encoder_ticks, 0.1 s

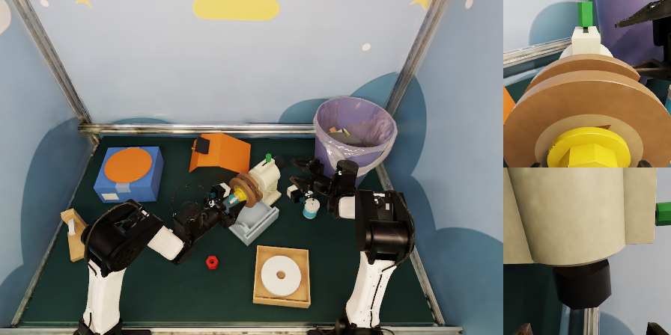R joints -4 115 56 42 -53 -96, 488 -203 129, 63 75 -18, 21 5 98, 70. L joints -35 119 42 75 9 1, 389 -10 112, 71 -70 -5, -71 -71 -1, 58. Camera -133 -43 882, 64 -2 -76, 0 -100 2
2008,3359,2687,2524,1443,950,70,1646,3407,2525,2896,2148,2057,58

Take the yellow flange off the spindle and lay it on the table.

2004,3253,2648,2450,1492,1077,63,1651,3409,2526,2892,2155,2006,59
